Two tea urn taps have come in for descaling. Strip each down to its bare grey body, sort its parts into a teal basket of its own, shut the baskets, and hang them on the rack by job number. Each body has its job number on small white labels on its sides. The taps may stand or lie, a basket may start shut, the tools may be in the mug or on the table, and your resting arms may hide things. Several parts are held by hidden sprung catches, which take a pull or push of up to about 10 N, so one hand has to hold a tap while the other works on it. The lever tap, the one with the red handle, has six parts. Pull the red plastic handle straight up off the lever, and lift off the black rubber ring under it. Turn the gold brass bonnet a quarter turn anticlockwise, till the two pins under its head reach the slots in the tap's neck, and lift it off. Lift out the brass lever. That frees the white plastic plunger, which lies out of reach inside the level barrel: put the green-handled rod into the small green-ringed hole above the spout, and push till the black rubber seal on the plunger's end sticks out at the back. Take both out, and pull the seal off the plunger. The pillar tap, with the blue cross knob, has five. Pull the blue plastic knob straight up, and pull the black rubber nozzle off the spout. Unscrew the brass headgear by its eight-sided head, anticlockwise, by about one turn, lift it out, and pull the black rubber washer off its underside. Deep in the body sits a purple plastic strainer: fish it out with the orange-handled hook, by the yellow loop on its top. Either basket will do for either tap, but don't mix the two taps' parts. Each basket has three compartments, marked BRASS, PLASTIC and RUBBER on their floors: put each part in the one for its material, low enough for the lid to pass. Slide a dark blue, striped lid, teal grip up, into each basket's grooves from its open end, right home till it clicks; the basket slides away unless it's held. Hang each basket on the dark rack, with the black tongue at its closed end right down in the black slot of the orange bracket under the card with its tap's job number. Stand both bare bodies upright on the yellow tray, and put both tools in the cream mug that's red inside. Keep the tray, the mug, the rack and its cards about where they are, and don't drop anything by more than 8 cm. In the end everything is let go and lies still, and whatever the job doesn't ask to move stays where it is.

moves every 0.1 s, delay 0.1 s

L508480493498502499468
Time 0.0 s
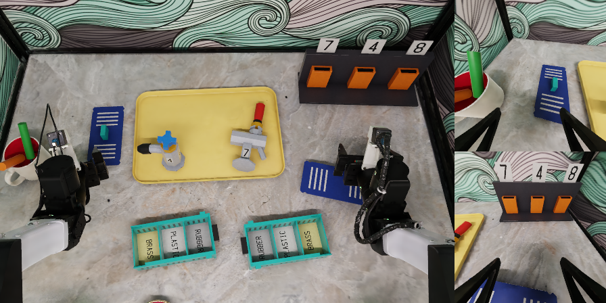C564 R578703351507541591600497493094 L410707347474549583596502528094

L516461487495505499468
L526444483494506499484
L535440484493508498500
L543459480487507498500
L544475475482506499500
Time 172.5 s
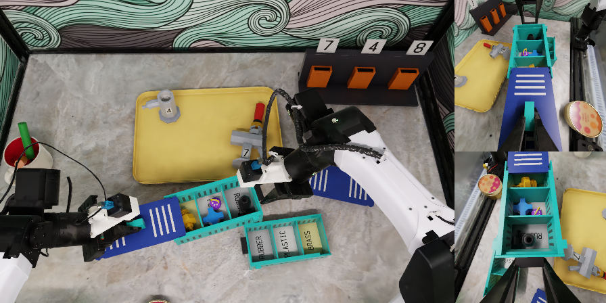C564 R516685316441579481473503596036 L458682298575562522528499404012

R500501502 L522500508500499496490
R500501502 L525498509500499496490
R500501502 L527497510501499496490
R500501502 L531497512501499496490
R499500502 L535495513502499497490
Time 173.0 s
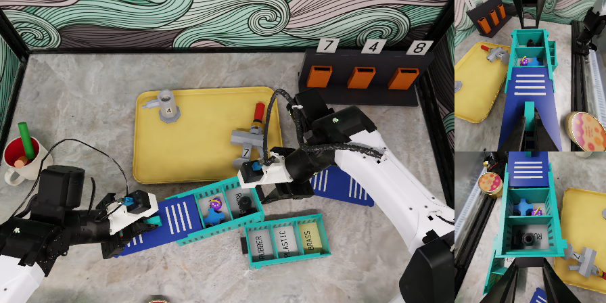C564 R518686316442579481472502596036 L466683300575562522529498404012

R494499500 L540493515502500496490
R489498498498502502490 L544488517503500494490
R483495497498502505490 L548482519504501491490
R477492496498501508490 L553474522506501488490
R472490496498501511490 L557467524507501486490
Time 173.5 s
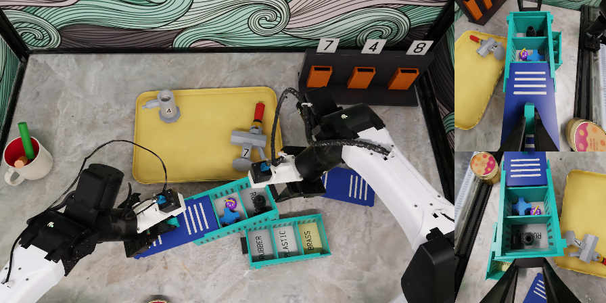C564 R525688317450585484474503596036 L474690301567572519531496405012

R469488495498500513490 L561460525509502484490
R476489496498499512490 L546462521509502486490
R486491497497500509490 L533466517509502486490
R489492495497499508490 L526467514510503486490
R490493493497498507490 L526465512511503486490
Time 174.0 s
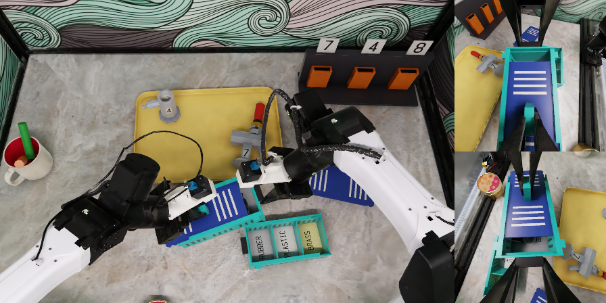C564 R516685316441579481473502596036 L488686307571567521531497405012

R490493492497497506490 L527463512512504486490
R490493491497497506490 L527462513512504485490
R491494491497497506490 L526462513512505485490
R491494491497497506490 L525462512512505486490
R496497494498498503490 L520467509510504488490
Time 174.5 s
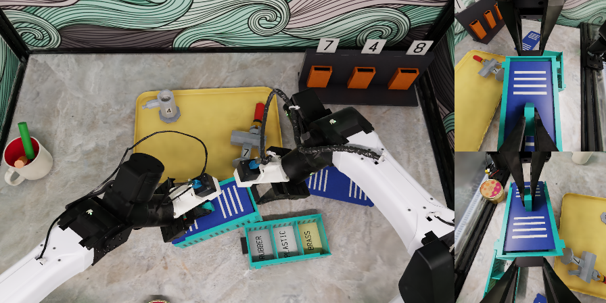C564 R514684315439576480472502596036 L491685308573564523531498405012

R501500497499499501490 L515473508508503490490
R504501498499500499490 L513476507506503491490
R504501498 L513476507506503491490
R506502500500500498490 L512478506505503492490
R507503501500501497490 L510481505504502493490
R509504503501501496490 L509484504503502494490
R511506504501501495490 L507486503502502495490
R512506504502501495490 L506487503502502496490
R511506504502501495490 L506487503502502496490
R511506503502501495490 L507487503502502495490
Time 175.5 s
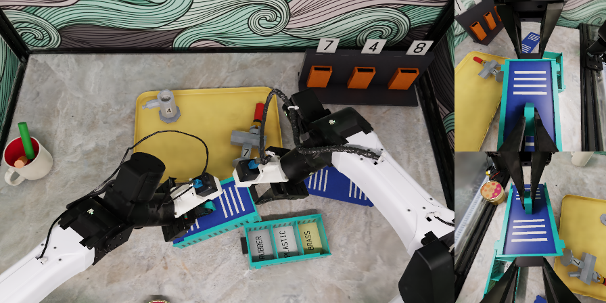C564 R514684315438576480472502596036 L491684308573564523531498405012

R511507503502501494490 L507488503502502495490
R511507504502501494490 L507488503502502495490
R511506504502501494490 L507488503502502495490
R511506503502501495490 L506488502502502495490
R510506503502501495490 L506488502502501495490
R509507503502500495490 L505489501502501496490
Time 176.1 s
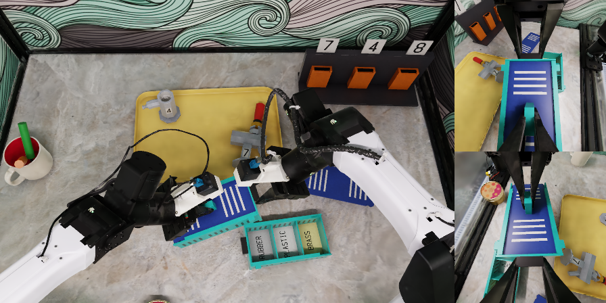C564 R514684315438576481473502596036 L492684308573564522530498405012

R508508502501500495490 L504491501502501496490
R507509502500500495490 L504492501502501497490
R507509502500500495490 L504492501502501497490
R507509502500500495490 L504492501502501497490
R507509502500501495490 L503492501502501497490
R507509502500501495490 L503492501502501497490
R506508502500501495490 L503492501502501497490
R506508501500500496490 L503492501502501497490
R503504501500500498490 L502496501501500499490
R500501500500500500490 L500500500500500500490
R500501500500500500520
R501501501500500500520
R501501501500500500519
